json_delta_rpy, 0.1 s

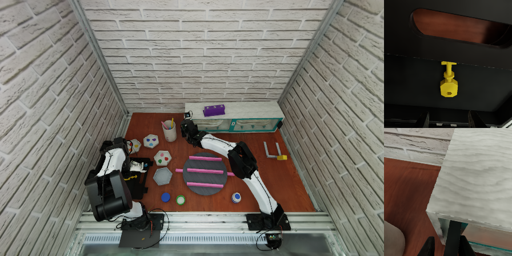R 523 97 101, 84 20 -50, 23 -97 0, 23. L 219 422 67, -2 21 -98, -99 -13 -1, 41. Camera -117 65 879, 63 0 -78, 0 -100 0

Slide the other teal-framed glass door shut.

{"right": {"grip": 0.25}, "left": {"grip": 0.48}}
